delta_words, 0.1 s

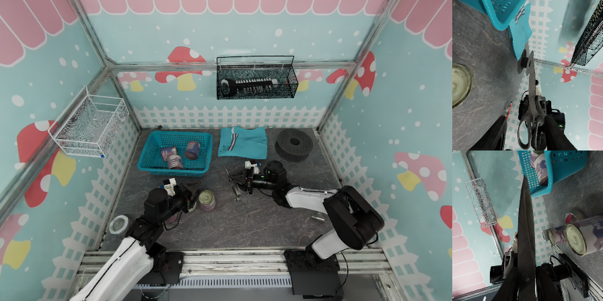R 30 694 397, -97 15 21, 10 96 -26, 16. L -105 681 345, 65 27 71, 7 -95 30, 42. Camera 881, 1 79 62, 100 -1 0

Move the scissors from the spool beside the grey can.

R left 20 up 28 near 11 tipaway 3 ccw 4 tipleft 6 close 16 L right 6 up 16 away 4 tipaway 5 tipright 3 open 1
